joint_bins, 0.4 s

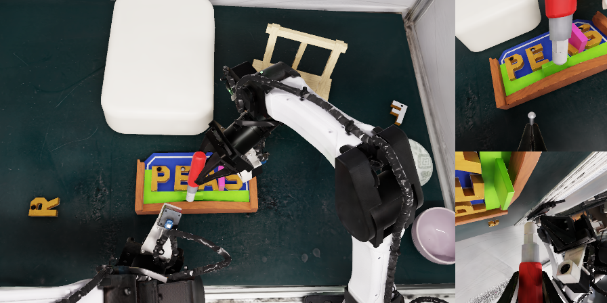R joints 29 120 92 -74 -62 99, 245 4 147, -52 72 -46, -85 -39 34, 23. L joints -84 79 36 -30 -48 -52, 151 76 86, 76 -11 -63, -31 -92 -22, 3. Camera -5 5 860, 38 -7 -92, -3 -100 7

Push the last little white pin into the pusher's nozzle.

128 129 126 133 132 131 0 129 135 133 141 113 137 0
